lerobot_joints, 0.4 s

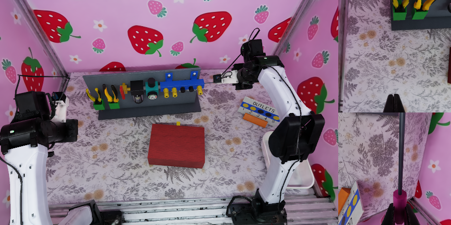R joints 4 113 110 -58 1 -91, 496 -278 206, 52 2 -85, 85 5 52, 14. L joints 14 64 77 -72 7 12, 252 345 263, 49 0 -87, 0 -100 0, 0. Camera -90 42 874, 55 -4 -84, -5 -100 1
{"right_j1.pos": 4.0, "right_j2.pos": 113.0, "right_j3.pos": 110.4, "right_j4.pos": -57.6, "right_j5.pos": 0.9, "right_j6.pos": -90.7, "right_grip.pos": 15, "left_j1.pos": 13.9, "left_j2.pos": 64.1, "left_j3.pos": 76.6, "left_j4.pos": -71.8, "left_j5.pos": 6.9, "left_j6.pos": 11.9, "left_grip.pos": 0}

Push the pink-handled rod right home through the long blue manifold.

{"right_j1.pos": 8.1, "right_j2.pos": 113.7, "right_j3.pos": 111.1, "right_j4.pos": -57.8, "right_j5.pos": 3.1, "right_j6.pos": -87.2, "right_grip.pos": 8, "left_j1.pos": 13.9, "left_j2.pos": 64.1, "left_j3.pos": 76.6, "left_j4.pos": -71.8, "left_j5.pos": 6.9, "left_j6.pos": 11.9, "left_grip.pos": 0}
